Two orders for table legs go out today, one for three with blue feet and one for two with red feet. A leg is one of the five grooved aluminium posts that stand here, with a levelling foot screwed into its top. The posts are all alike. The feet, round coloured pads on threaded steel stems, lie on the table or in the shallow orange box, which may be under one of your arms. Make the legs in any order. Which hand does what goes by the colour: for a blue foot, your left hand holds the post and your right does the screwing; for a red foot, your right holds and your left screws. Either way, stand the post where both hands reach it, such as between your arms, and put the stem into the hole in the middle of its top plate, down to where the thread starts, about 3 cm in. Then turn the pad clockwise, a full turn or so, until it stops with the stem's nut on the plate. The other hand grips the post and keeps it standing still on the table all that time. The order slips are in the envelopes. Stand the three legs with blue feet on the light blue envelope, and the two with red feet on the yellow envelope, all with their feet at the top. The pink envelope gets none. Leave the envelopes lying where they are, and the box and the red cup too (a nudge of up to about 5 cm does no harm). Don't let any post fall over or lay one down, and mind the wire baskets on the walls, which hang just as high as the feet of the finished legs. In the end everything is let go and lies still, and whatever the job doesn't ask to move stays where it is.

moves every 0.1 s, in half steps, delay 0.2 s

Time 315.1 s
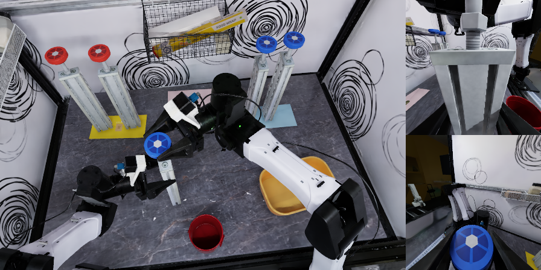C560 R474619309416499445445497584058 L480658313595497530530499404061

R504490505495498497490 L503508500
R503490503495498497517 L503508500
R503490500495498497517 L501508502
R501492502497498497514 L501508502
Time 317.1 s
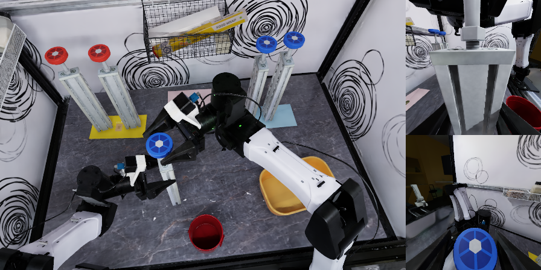C560 R475619309417499444444498583073 L480658313596497530530499404061

R500506503 L501508502
R498504501 L503508500
R498504501 L503508500
L503508500
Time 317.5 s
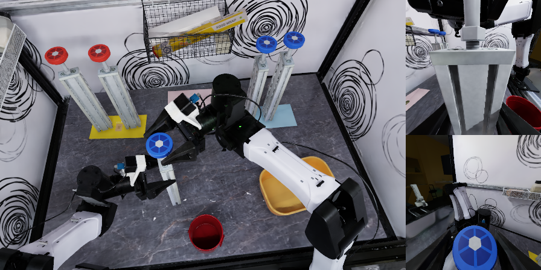C560 R475620309417499444444499583073 L480658313596497530530499404061

L503508500
L503508500
L503508500
L503508500
L503508500
L501508502
L503508500
L503508500
R500500500500500500465 L503508500
R500500500500500500465 L503508500
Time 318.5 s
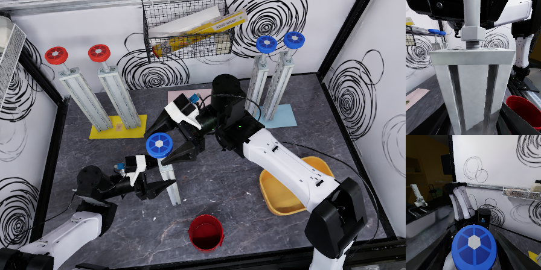C560 R475621309417499444444499583073 L480658313596497530530499404061

R500500500499500498481 L501508502
R502500499499498498482 L501508502
R502500499499498498482 L501508502
R495500509497516500490 L501508502
R490502522497532500490 L501508502
R491504523497546500490 L501508502
R494504524497556500490 L503508500
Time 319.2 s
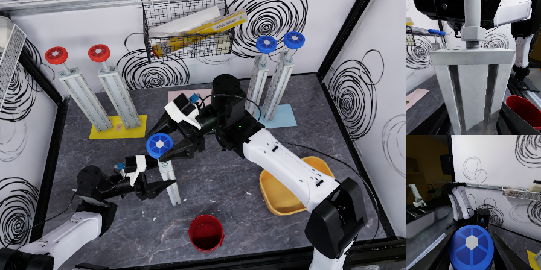C560 R474621310416499446446499584057 L480658313596497529529499404061

R493506526497562500490 L503508500
R495506528497564500490 L503508500
R498506528497564500490 L503508500
R500506528499566498490 L503508500
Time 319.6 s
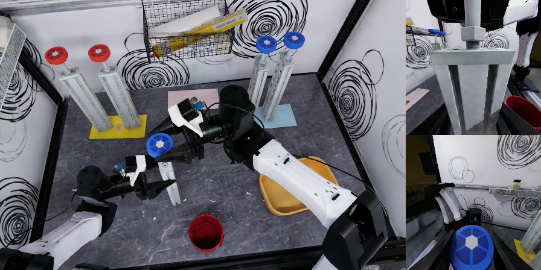C560 R474621311406498467467499594057 L480658313596497530530499404061

R503506531499566498490 L503508500
R506506532499566498490 L501508502
R508506535499568498490 L501508502
R510506534499570498490 L501508502
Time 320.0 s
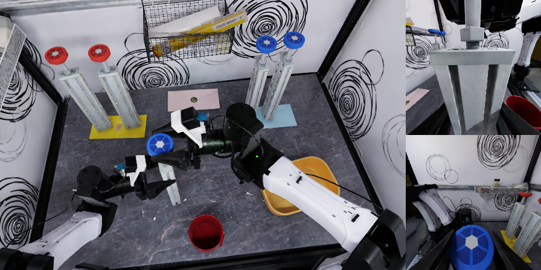C560 R474621312400498494494500600057 L480658313596497529529499404061

R513506534499570498490 L501508502
R514506532499572498490 L501508502
R517506533500572497490 L501508502
R519506531500572497490 L501508502
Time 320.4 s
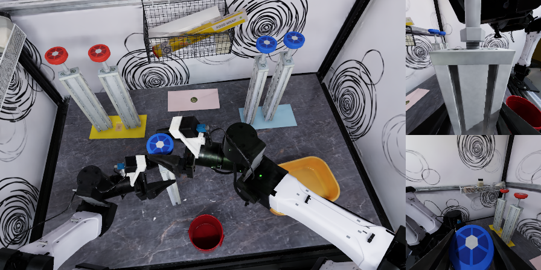C560 R474621313402498521521501598057 L480658313596497529529499404061

R522506529500570497490 L503508500
R523506528500570497490 L503508500
R526506525500570497490 L503508500
R529506525500570497490 L504508499
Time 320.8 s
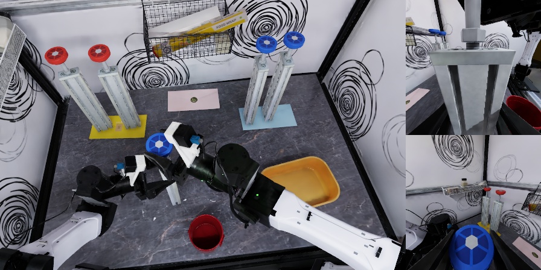C560 R474621314413498549549502587057 L480658313595497530530499405061

R531506524500570497490 L503508500
R531506524500572497490 L504508502
R531506524499572496490 L503508503
R532506523499572496490 L503508503
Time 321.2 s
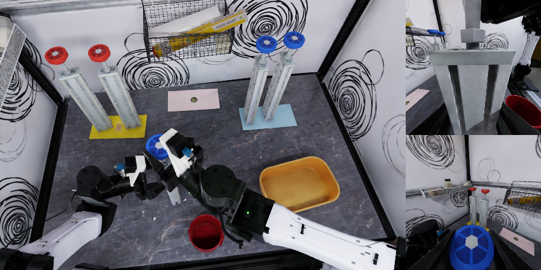C560 R475621314429498571571502571057 L480658313596497529529500404061

R532506520499572496490 L503508503
R534506519499570496490 L503508503
R536506514499570496490 L504508502
R536506512498570494490 L504508502
